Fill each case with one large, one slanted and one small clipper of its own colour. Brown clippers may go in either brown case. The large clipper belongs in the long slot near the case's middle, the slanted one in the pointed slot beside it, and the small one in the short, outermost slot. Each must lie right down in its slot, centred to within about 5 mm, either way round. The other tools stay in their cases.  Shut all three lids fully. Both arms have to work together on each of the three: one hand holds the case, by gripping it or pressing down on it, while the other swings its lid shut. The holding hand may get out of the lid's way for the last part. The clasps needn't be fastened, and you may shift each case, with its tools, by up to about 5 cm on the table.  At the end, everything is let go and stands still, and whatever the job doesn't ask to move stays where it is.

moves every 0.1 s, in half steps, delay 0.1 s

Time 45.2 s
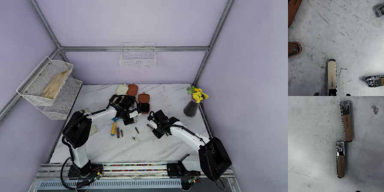C551 R522707336479595523573500569027 L477712362536592514539499408027

L501540503497494505500
L499538502497494505500
L498532503497494505500
L497528505497494505500
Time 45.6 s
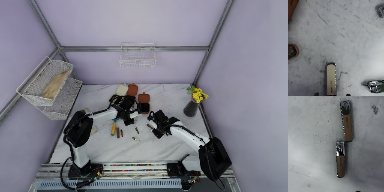C551 R522707336479595523573500569027 L477714362536592514539499408027

L495526504497494505500
L495524504497494505500
L495524504496494507500
L495522501497496505500
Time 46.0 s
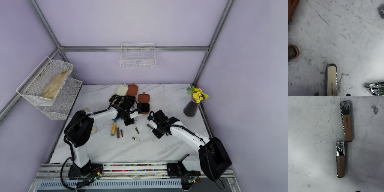C551 R522707336479595523573500569027 L477716362535592514540498408027

L496512502
hold
hold
hold
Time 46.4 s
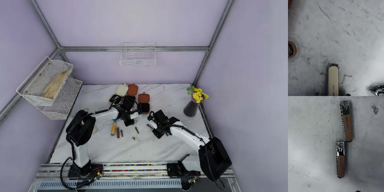C551 R522707336479595523573500569027 L476718362533593513541498409027

hold
L502498501500500500472
L502498501500500500472
L502498501500500500490
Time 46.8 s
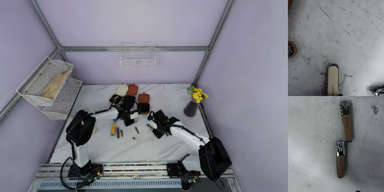C551 R522707336479595523573500569027 L476718362533593513541498409011

L502498501500500500490
L502498501500500500490
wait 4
L502492501
L502488501
L496476507500496500490
L490468513500494500490
L474458531500484500490
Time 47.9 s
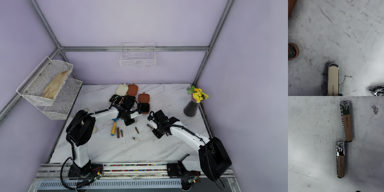C551 R522707336479595523573500569027 L477717362533593514542498409011

L462450547500478500490
L448452564500470500490
L438460572499466502490
L439476566496466502490
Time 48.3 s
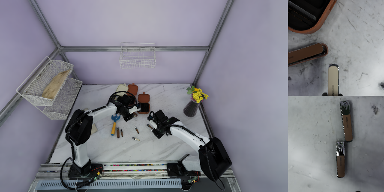C551 R522707336479595523573500569027 L473709370533593518551499414011

L440492562493466503490
L438502561493466503490
L438502565493466503490
L452500548496474502490
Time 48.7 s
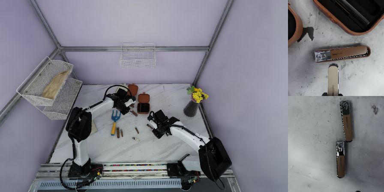C551 R522707336479595523573500569027 L465707382529593523565499424011

L453500551497474501490
L449502554497474501490
L443504568497470501490
L449506554497474501490
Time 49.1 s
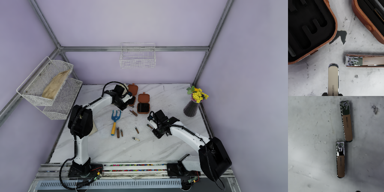C551 R522707336479595523573500569027 L459706391526593526574498433011

L449508551496474502490
L450510549496474502490
L449510558497474501490
L454510542497478501490
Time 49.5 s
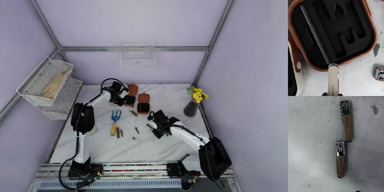C551 R522707336479595523573500569027 L453707400522593529582499443011

L454514533496482502490
L463512527497484501490
L469512528497486501490
L468512525499488502490
